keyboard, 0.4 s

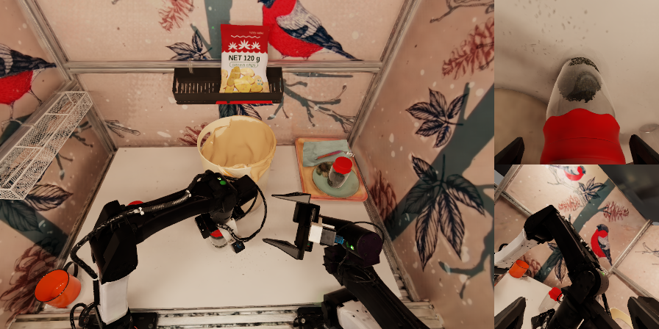R 63 477 268, -96 -29 3, 21 -60 77, 93. L -81 714 384, -14 97 20, -84 -1 -54, 93. Camera 841, 1 74 67, 100 -1 0

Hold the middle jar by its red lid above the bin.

L> a1
